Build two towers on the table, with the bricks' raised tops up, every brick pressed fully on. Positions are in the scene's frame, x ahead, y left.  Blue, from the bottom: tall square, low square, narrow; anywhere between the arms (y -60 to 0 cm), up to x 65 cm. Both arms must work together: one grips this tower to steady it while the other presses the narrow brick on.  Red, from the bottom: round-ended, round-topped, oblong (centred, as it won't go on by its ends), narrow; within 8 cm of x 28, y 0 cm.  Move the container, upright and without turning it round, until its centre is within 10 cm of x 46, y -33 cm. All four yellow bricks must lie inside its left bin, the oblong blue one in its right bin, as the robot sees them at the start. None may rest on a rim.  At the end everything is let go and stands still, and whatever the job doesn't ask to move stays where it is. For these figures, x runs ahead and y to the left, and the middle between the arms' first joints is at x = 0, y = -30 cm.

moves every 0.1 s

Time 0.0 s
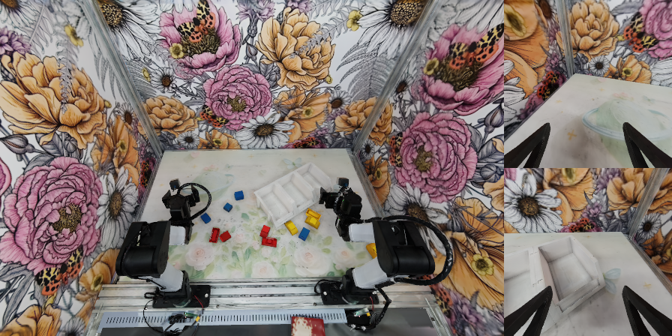C550 R590695388501530595600500499093 L420690384469518593595499531093

R490496493494497501500
R481492487489494501500
R459487473477487501487
R442485464468481501487
R430500452457478498482
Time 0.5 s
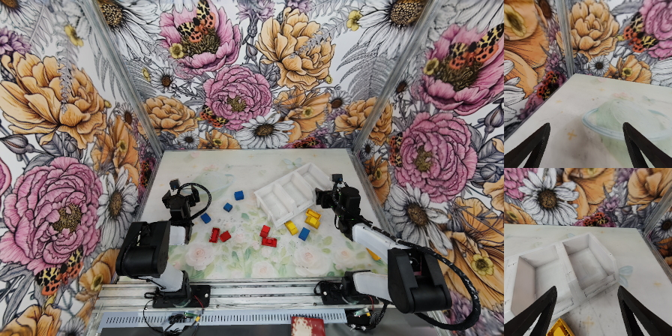C550 R580689383491542590599501510081 L420690384469518593595499531093

R428522439447478494489
R431545428442479487484
R438551424442481481490
R453557431451485479489
R466556441460489478494
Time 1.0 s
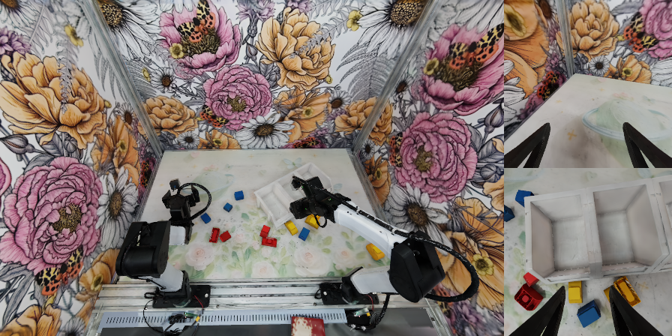C550 R545699361476588540589504545056 L420690384469518593595499531093

R484545456473494482494
R492530471483497487500
R498510487492500493500
R500499497498502496500
R500495501500502498500
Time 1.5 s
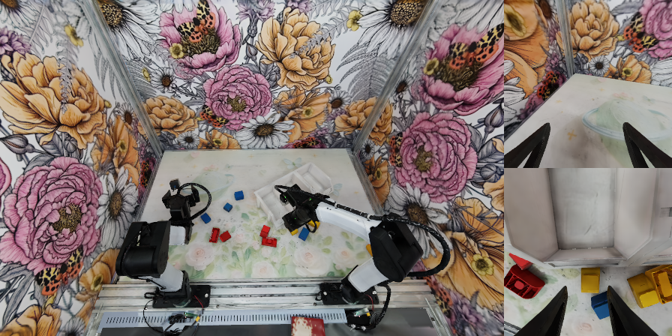C550 R542710351486597521587502550052 L420690384469518593595499531093

R500496501
R501496501
R500496501
R500497501
hold
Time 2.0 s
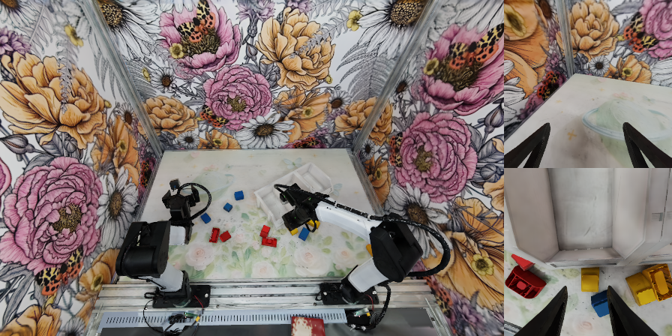C550 R541709351487597521587501549052 L420690384469518593595499531093

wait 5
R501499500
R504500500
R504500500
R503500500
R502500499
R502500499
R502500500
R502500500
hold
hold
hold
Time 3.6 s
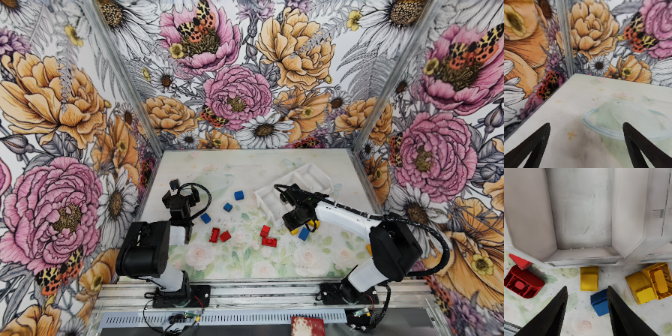C550 R542709351488597521587500549052 L420690384469518593595499531093

hold
hold
hold
hold
hold
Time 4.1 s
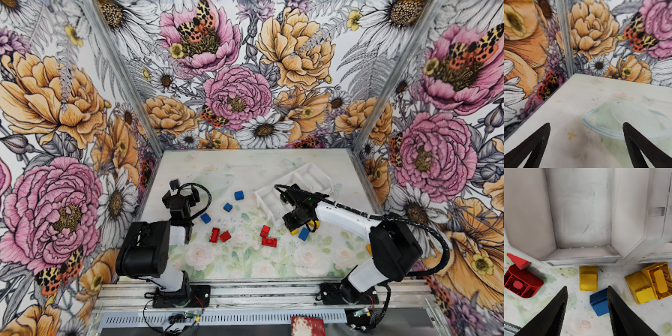C550 R542709351489597520587500549052 L420690384469518593595499531093

hold
hold
hold
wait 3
R501500500
R502500500
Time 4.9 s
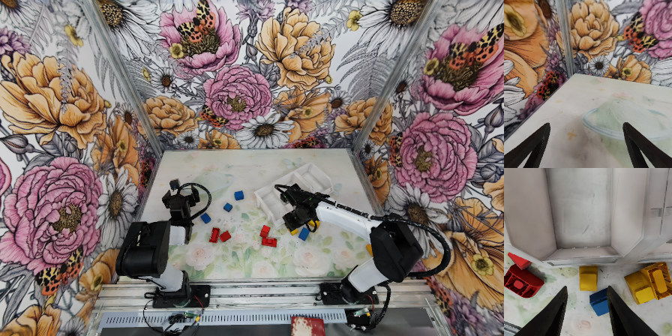C550 R542709351488597521587500549052 L420690384469518593595499531093

hold
hold
hold
hold
hold
R499499500
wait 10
R499510501
R498521501499501500500
R498528501
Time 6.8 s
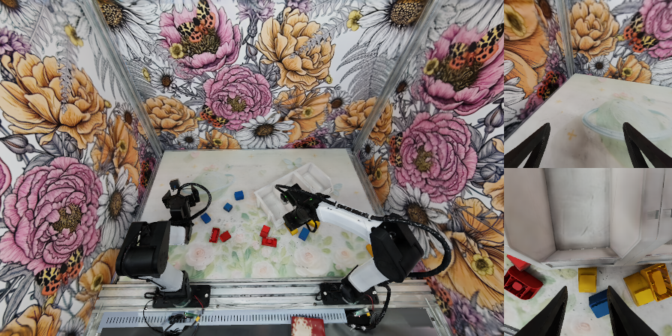C550 R542710352488597522587500549052 L420690384469518593595499531093

R500534500
R500529500
R499521501
R499514501
R500512500
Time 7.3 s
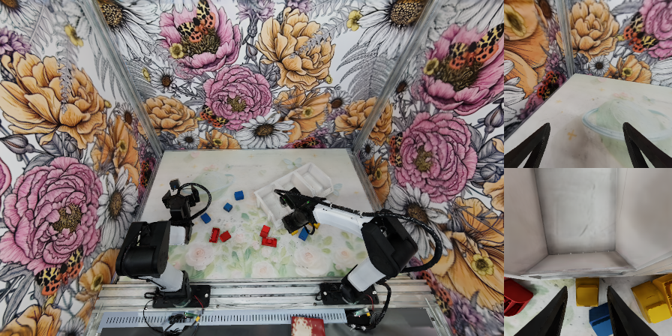C550 R542716352488597522587500549052 L420690384469518593595499531093

R501512498
R501512497
R502512496
R502510496
R502506498499501499469
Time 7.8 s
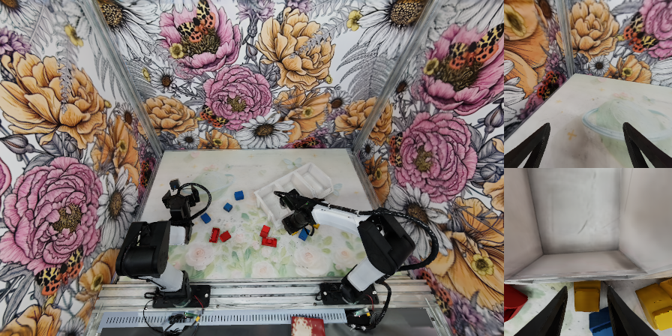C550 R543718352489597520587500549052 L420690384469518593595499531093

R500502500500501500469
R500500501500501500483
R500500500500501500491
R500500500500500500491
R500500500500500500491
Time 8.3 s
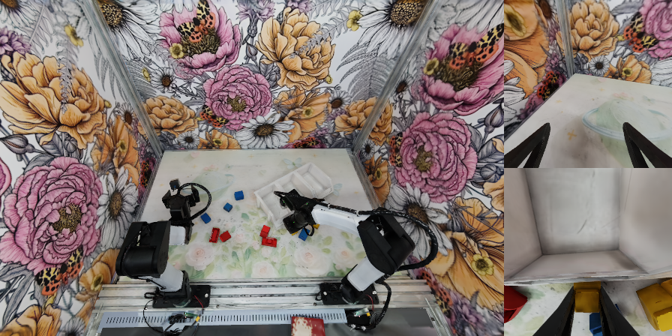C550 R543718352489597520588500548031 L420690384469518593595499531093

R502494496
R503487492
R503470490
R503453489
R494433502502485498490
R485419517503471496490
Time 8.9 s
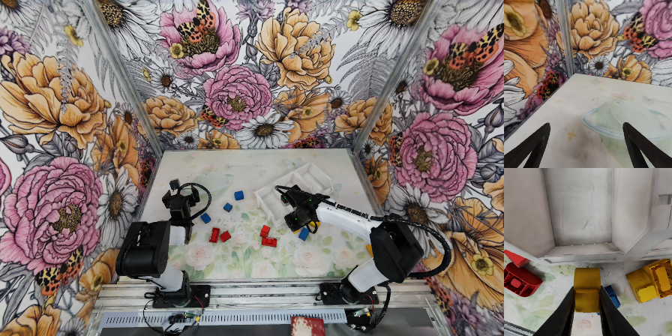C550 R542706352488597521586500551031 L420690384469518593595499531093

R478429529504452493490
R477449532502438488490
R479477529501429484490
R479489529501424483490
R476493530503421487490
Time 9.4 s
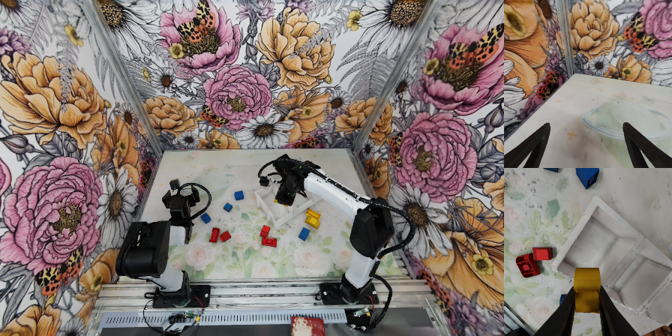C550 R529690370484597518530488594030 L420690384469518593595499531093

R474492532505420490490
R477500527506428493490
R481509521505435494490
R489513508502453495490
R493513502501467497490
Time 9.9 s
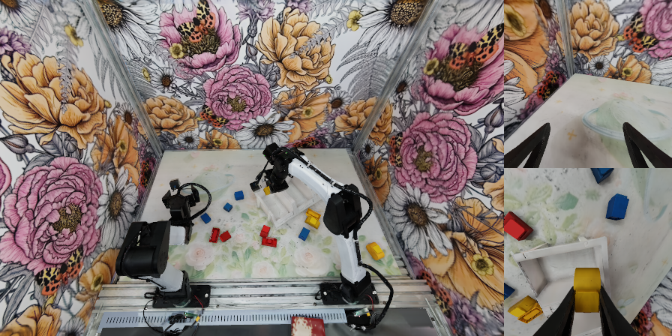C550 R520693383481597511458482589030 L420690384469518593595499531093

R498508496500480499490
R499504495500488500490
R500507495499492501490
R501508495498495500490
R500515496498496501490
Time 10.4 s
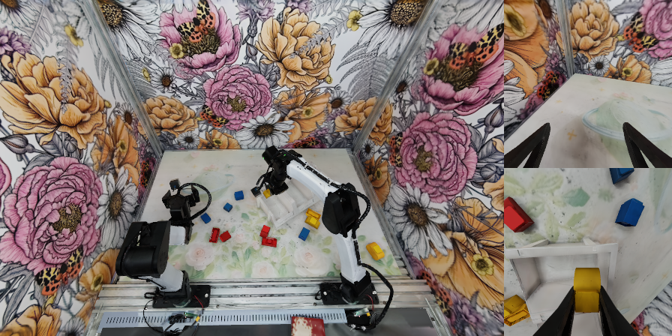C550 R520697383481598509448482584031 L420690384469518593595499531093

R500522497499497501490
R500534496499497501490
R500537498500497501490
R497529501501497502490
R496523503502497503490
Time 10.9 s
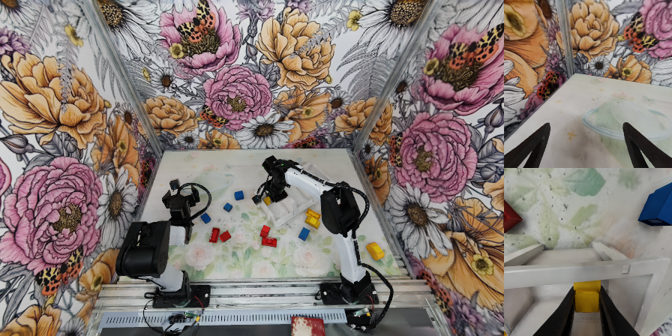C550 R521711381482598508447483583031 L420690384469518593595499531093

R496513503501497503490
R497508501500497502490
R498503500
R499502498
R500502496498498500490
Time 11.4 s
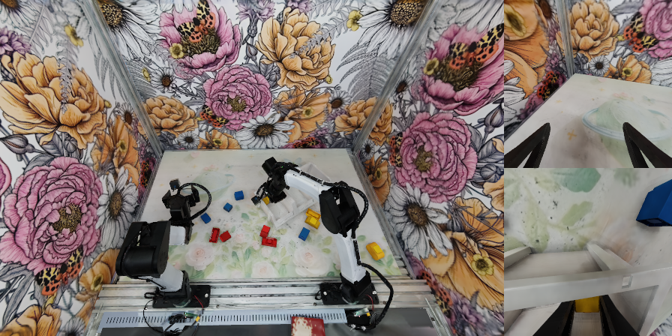C550 R519713383480597510447480583031 L420690384469518593595499531093

R501502495497498500490
R501502495497498500490
R502502496
R502501497
R501500498
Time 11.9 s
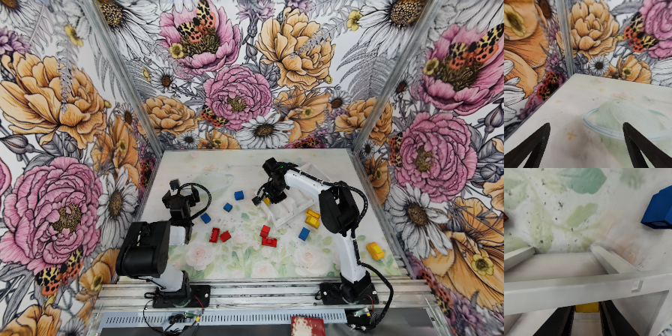C550 R520714382479597508446482582031 L420690384469518593595499531093

hold
hold
R499498501
R499498501
R499498502
R499498502501500500514
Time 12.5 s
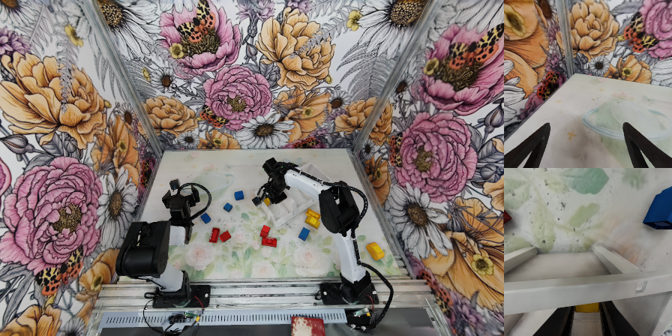C550 R520714381479598507446483582032 L420690384469518593595499531093

R499498502501500500514
R499487502501500500511
R499476502
R502453500501504500500
R505436497500507499500
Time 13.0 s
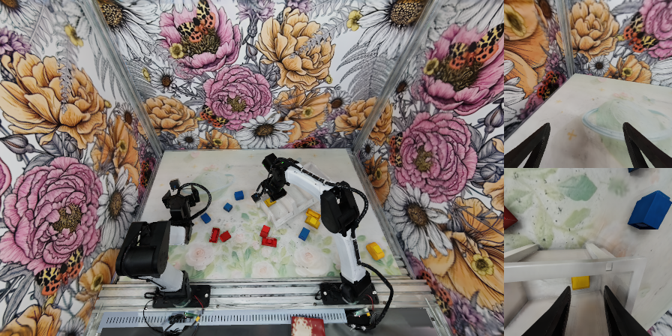C550 R519706383479597508446481582043 L420690384469518593595499531093

R521441488498529498507
R536450479497550496507
R549470472496566496510
R553481472498574497506
R552490477502579499509
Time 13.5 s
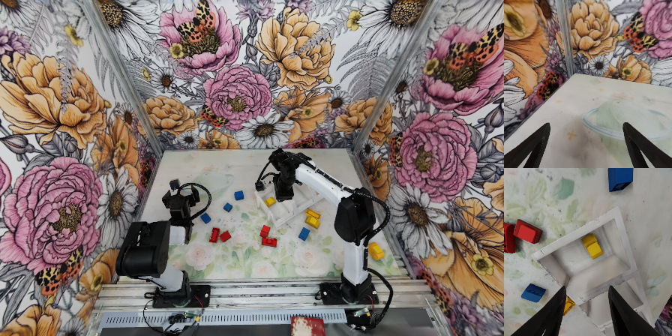C550 R529693376488598512492487599056 L420690384469518593595499531093

R551494482506581501506
R549495487512582504509
R548494489516582505506
R547494490520582507509
R546494492523582509506
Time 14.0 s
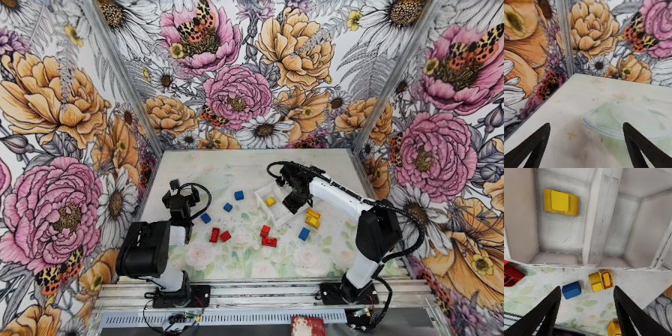C550 R548696365507598520580482557071 L420690384469518593595499531093

R547503491527581510509
R547510491529580511506
R544521493530574511507
R540526497531568512500
R530521503529554510500
